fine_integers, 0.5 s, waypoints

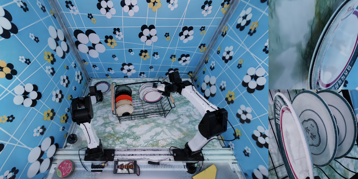R 409 -134 206, 46 44 -77, 89 -19 42, 4. L 502 387 36, 72 1 -69, 69 10 72, 14. Camera -134 56 882, 64 1 -77, 0 -100 -1
40854,-13430,20615,-21630,-19913,-10544,426,50249,38654,3565,16494,18243,7122,1371

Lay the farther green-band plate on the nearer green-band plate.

41695,-10242,27628,-22857,-11118,-9366,0,44722,37431,14309,16687,16797,7515,3612
